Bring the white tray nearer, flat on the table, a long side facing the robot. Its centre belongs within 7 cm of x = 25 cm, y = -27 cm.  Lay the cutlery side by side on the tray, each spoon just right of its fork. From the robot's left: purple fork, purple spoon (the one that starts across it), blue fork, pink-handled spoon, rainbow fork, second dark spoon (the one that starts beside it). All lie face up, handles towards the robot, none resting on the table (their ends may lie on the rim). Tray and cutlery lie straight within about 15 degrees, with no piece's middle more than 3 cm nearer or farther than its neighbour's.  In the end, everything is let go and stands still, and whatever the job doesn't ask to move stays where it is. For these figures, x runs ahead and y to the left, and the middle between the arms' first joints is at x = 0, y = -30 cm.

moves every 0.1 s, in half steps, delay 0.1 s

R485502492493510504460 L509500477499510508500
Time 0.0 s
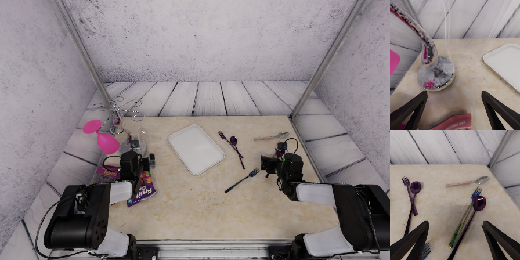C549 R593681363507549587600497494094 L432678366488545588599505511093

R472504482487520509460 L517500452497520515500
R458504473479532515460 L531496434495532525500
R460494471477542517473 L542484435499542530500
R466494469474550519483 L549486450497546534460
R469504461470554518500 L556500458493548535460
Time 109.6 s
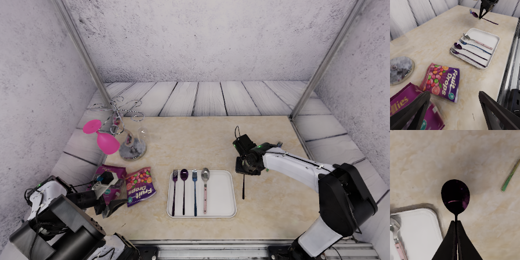C549 R556684347507595529598499481004 L428664315567557547558500418083

R441490468500490500497
R443488473501490502497
R438486477501490502497
R424486473501488502497
R435486479501490502497
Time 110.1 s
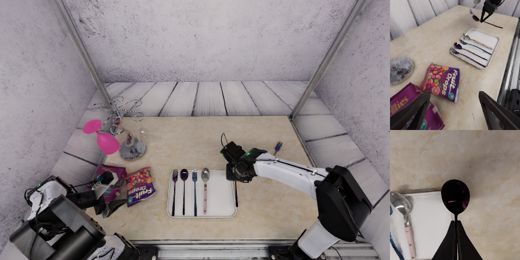C549 R541683339502595530600499494004 L428664315567557547558500418083

R449516483500494500497
R464542486497496497497
R471548491
R479550494
R489546499
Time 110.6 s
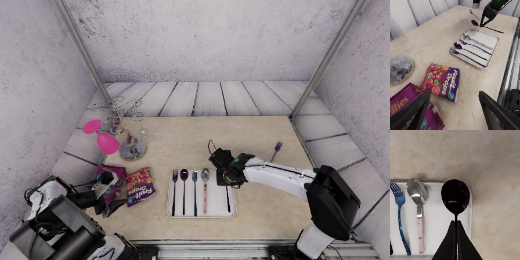C549 R533687335501595530600499500004 L428664315567557547558500418083

R495544504
R495542504
R495536504
R497532503
R497530503
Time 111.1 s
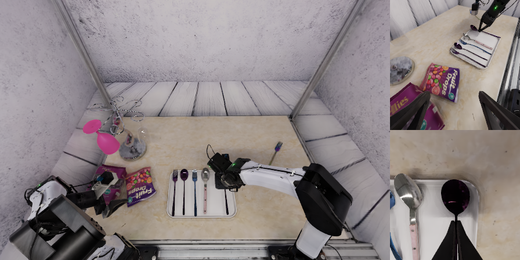C549 R533693336501595530600499500004 L428664315567557547558500418083

R498530501
R498530501
R500530500
R500524500
R500518500
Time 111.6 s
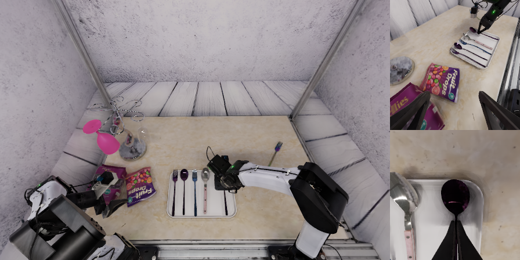C549 R532696336500595530600500500004 L428664315567557547558500418083

R500514500499502498524
R500512500499502498524
R502512499499502498516
R503514497
R502512496
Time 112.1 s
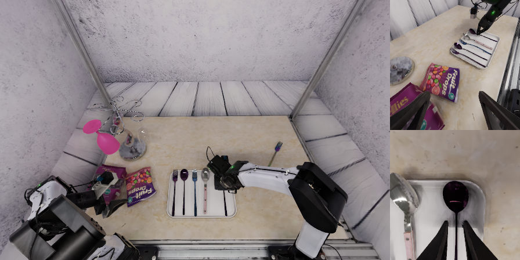C549 R532697336500595531600500500027 L428664315567557547558500418083

R502510496
R500504497
hold
hold
hold
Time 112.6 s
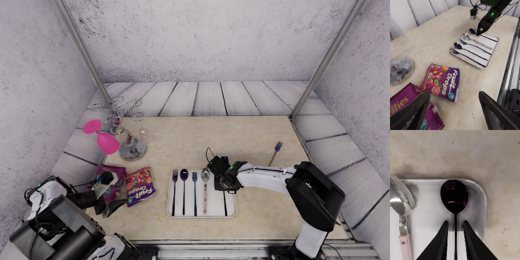C549 R532698336501595530600499499027 L428664315567557547558500418083

R500476500
R500452500
R500434500
R495418504
R495418507504500505500
R495426504
R524440516503506503500
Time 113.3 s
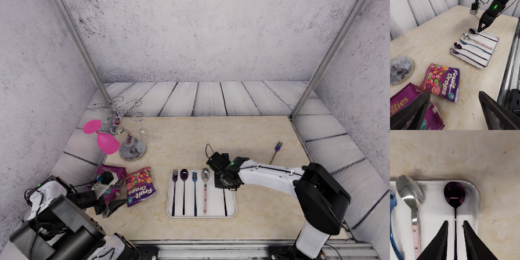C549 R532690336502596529600499499027 L428664315567557547558500418083

R550446528503512503500
R550452531503512503500
R559458539505514503500
R564468538504512502500
R573474543504512502500
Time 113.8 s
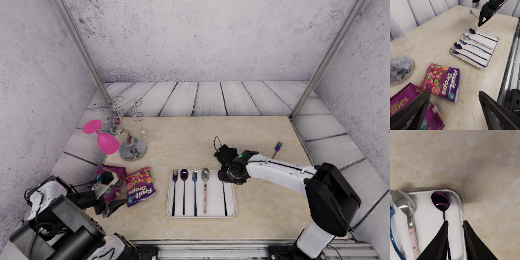C549 R541686340505596529599498489027 L428664315567557547558500418083

R559478532503508503500
R557482527503506503500
R559482532503508503500
R569482538504510505500
R553480534504508505500
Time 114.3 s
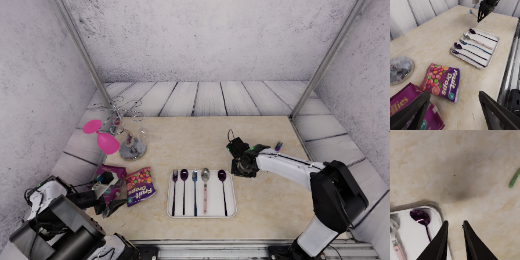C549 R554686347510596528598496478027 L428664315567557547558500418083

R550480534505506506500
R551482535505506506500
R562484545505510506500
R551484538505508506500
R545484540504506505500
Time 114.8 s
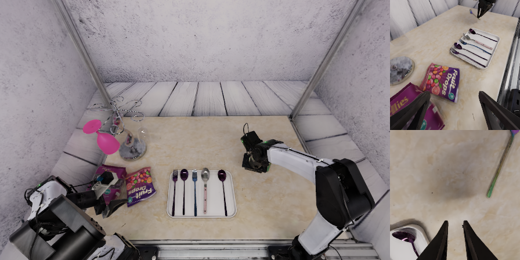C549 R570686353513595526594496466027 L428664315567557547558500418083

R547486546504508505500
R561488556504510507500
R550490544502508506500
R549490542504508505500
R550488547504508505500
